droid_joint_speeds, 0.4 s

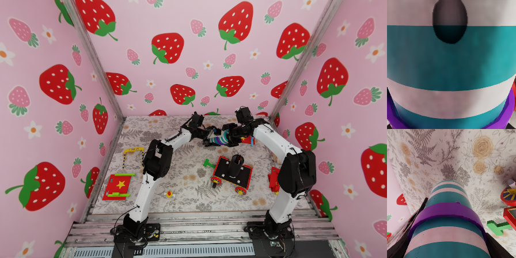R joints 17 104 90 -46 -17 92, 424 -133 169, 38 41 -83, -85 -19 -49, 81. L joints -31 137 113 -19 50 60, 444 -108 126, 1 -90 -44, -92 16 -36, 73. Camera -132 66 863, 67 -2 -74, -2 -100 1

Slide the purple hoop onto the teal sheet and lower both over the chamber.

[0.00, 0.00, 0.00, 0.00, 0.00, 0.00, 0.27, 0.00, 0.00, 0.00, 0.00, -0.01, 0.00, 0.29]
